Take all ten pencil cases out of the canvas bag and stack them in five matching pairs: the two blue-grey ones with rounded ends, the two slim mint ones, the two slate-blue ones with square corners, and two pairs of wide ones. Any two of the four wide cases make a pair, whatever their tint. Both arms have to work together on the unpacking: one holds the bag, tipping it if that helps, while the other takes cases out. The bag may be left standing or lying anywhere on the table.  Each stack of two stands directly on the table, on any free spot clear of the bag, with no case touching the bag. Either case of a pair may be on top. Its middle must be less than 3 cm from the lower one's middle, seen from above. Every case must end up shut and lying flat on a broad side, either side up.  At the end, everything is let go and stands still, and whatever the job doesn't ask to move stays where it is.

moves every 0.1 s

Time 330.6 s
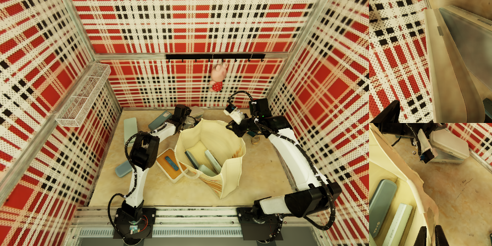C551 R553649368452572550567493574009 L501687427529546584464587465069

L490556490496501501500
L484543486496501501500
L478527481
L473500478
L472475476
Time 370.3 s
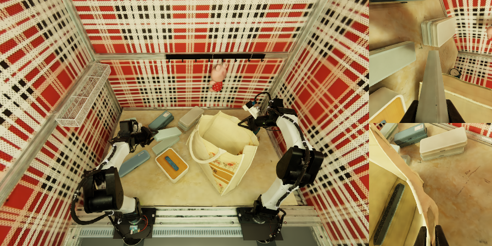C551 R575664383429561536564533570009 L457677377564552557541415533026

R506507507497498506493 L493516508499496501490
R505506506498498505493 L494514506499496501490
R504505506498498504493 L494510506500497501490
R503505505498498504493 L495509505500497501490
R503504505498498504493 L495509505
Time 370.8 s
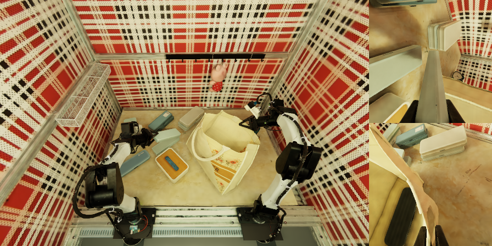C551 R578666385426559534562538569009 L457682379562553558540415535026

R503504504498498503493 L495509504
R503504504499498503493 L495509504499497501490
R502503503499499503493 L496507504
R502502502 L496504503
R501501502 L497502502
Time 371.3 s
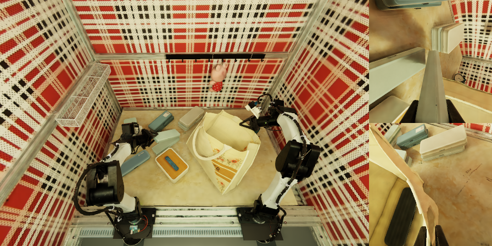C551 R579667386425558533561540569009 L456685379561554558540416536026

R501501502 L498502501
R501501502 L498502501
R501501502 L498501501
L498501501
hold
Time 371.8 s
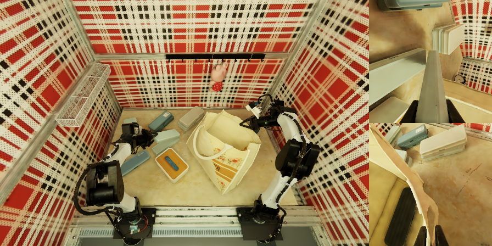C551 R579667386424557532560541568009 L456685379560554559540416537026

R498499501
R498498500
R499498500
hold
R499498500
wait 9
R489492493504500494493 L502505499
R479485486508500489493 L504510499500501500490
R479485486508500489493 L504510499
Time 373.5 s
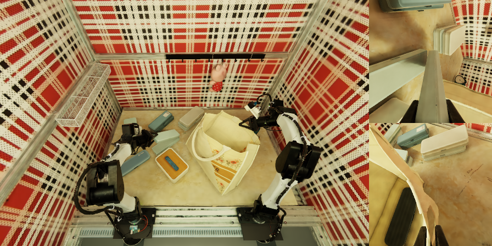C551 R576665384426559533561537570009 L455687379560554559540416537026

R475483484510501486493 L503510499
R477486485509503484493 L503507500
R485492490507504487493 L503505500
R480492488508503486493 L503504499500501500539
R480494488508505485493 L503504499500501500539
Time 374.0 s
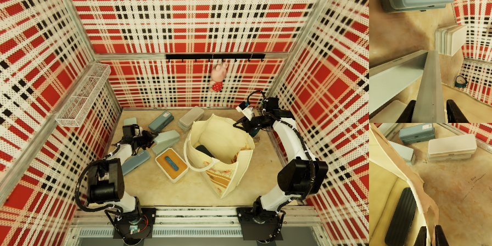C551 R565658377435565538563519575009 L455689380560554559540416536047

R487496491507506487493 L503504498499501500532
R482492489508505486493 L501518496
R483491490508506486493 L498531494
R490493494506507488493 L498529494
R488486490508506488493 L496525494
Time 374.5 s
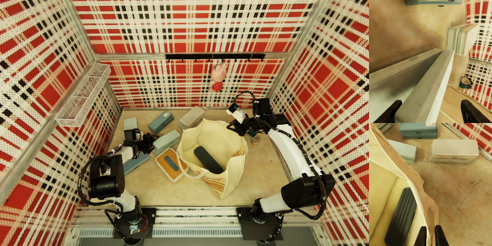C551 R555653371444570543563503577009 L455698378560556557539417540064

R487483489509507487493 L494517497504502501500
R489486492508507489493 L496511499505502501500
R497490497506506492493 L490507491503502500500
R508497504504508494493 L485500486503503500500
R510500507503508496493 L480488480503503500500
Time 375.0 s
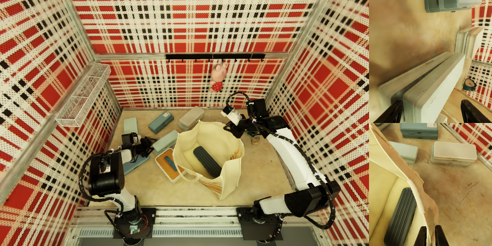C551 R549649367449572547563494577009 L449704375558556559539417540064

R508500507503506496493 L481477476503504500500
R507499506503506496493 L491462476504507501500
R507499506503506496493 L499456478503509502500
R507499506503505497493 L505463483502509502500
R506498506503505497493 L512466486505513505500
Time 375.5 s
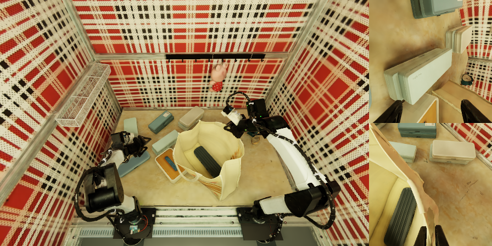C551 R550650367450573547564494576009 L444691370558554560544416533064

R506498506503504497493 L518472485506517508500
R506498506503504497493 L522471485508520511500
R505498506504504497493 L524467486511522513500
R505498506504504497493 L526466485513523514500
R505498506504503497493 L525467485513523514500
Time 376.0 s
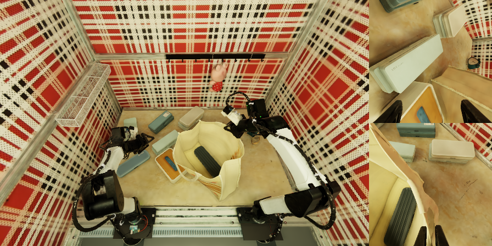C551 R550649367451573548565494576009 L450682367563556554560421512064

R505499506503503497493 L523469484513522514500
R506499506503503497493 L522469484513522514500
R505499506503503498493 L521469483513522515500
R505499506503503498493 L521469483513522516500
R505499506503503498493 L520469482514521516500
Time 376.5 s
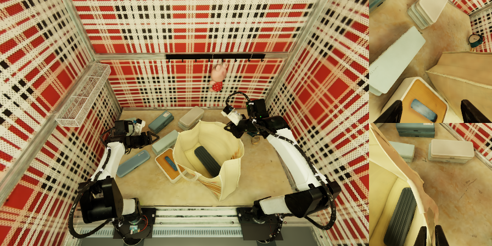C551 R550649367452573548566493575009 L458671364567558546571433482064

R505499506503502498493 L519470481513521516500
R504499506503502498493 L518471480513521516518
R503500505503501498493 L518470481513521516518
R503500505503501498493 L517472480513520516510
R503500505502501498493 L517472479513520516500
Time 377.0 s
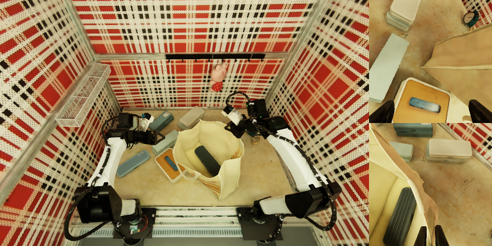C551 R551649367453573549567493574009 L465661361567563540573451453081

R502500505 L516473478513520516500
R502500505 L516472478514521516500
R502500505 L515473478514521516500
R502500505 L515475478513521516500
R502500505 L515477479512520516500
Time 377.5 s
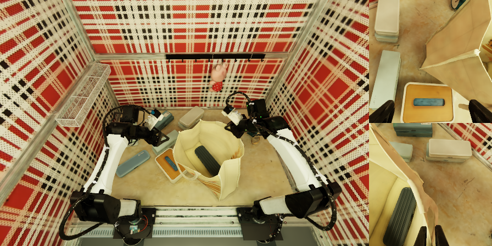C551 R551649367453573549567493574009 L472649356566567536564476427081

R502500505 L514479479511520516500
R502500505 L514482480511520516500
R502500505 L513484480511520516500
R502500505 L514485480511520516500
R502500505 L514485480511520516500
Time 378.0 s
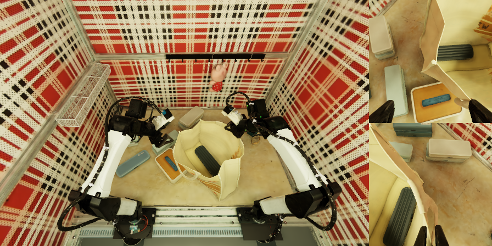C551 R551649367453573550567493574009 L480641351563571532546499411081

R502500505 L513485481511520516500
R502500505 L512486482511519516500
R502500504 L512489482511519516500
R502500504 L512491482511519517500
R502500504 L512493483511520517500
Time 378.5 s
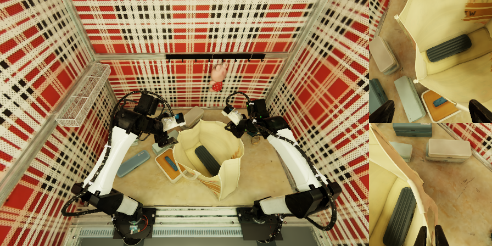C551 R551649367453573550567492574009 L488634347558576529520521404081

R501500504 L512494485511520517500
R502500504 L513499487511520517500
R501500504 L514502488511519518500
R501500504 L515508490510519519500
R501500504 L516511493510519519500
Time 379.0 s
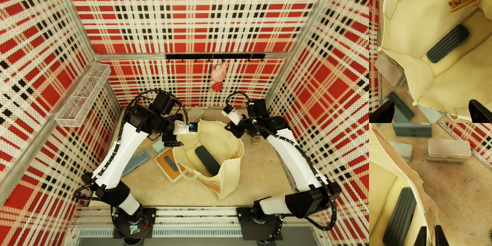C551 R551649367454573550567492574009 L497634344552581527490537408081

R501500504 L518520497509519520500
R501500504 L519527500508519521500
R501500504 L519532503506517520500
R501500504 L518534505505515518500
R501500504 L516532506505513516500
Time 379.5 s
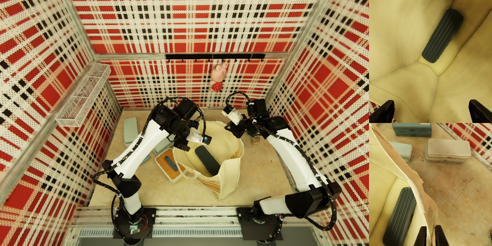C551 R551649367454573550567492574009 L507645346538590523461538416081

R501500504 L517532507505512514500
R501500504 L518536507504511514500
R501500504 L518539507503511514500
R501500504 L513532505502509511500
R501500504 L510526503502507509500
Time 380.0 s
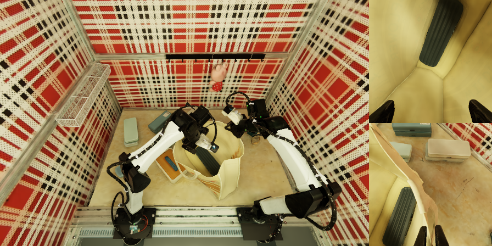C551 R551649367454573550567492574009 L515659349528594522446534423081

R501500504 L508521501502506508500
R501500504 L508520500502506507500
R501500504 L507520499501505507500
R501500503 L504519499500505507500
R501500503 L503515499500504506500
